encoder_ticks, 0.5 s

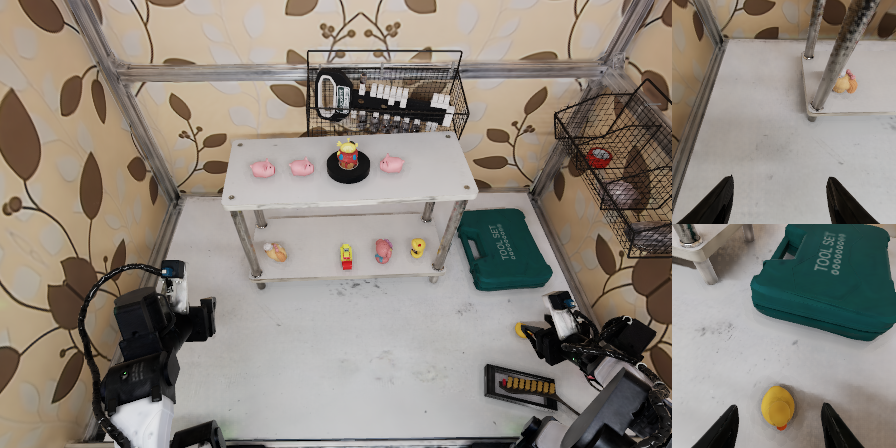R joints -46 72 25 -12 -47 -54, 257 -391 69, 77 26 -58, 34 -94 2, 57. L joints 16 40 42 -41 13 10, 246 336 216, 81 0 -59, 0 -100 0, 65. Camera -117 51 882, 64 1 -77, -1 -100 -2
1521,2865,2328,1906,1514,1435,57,2228,2499,2522,1585,2196,2162,65

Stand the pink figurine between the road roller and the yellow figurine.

1573,3043,2265,2172,1555,1508,52,2228,2499,2522,1585,2196,2162,65
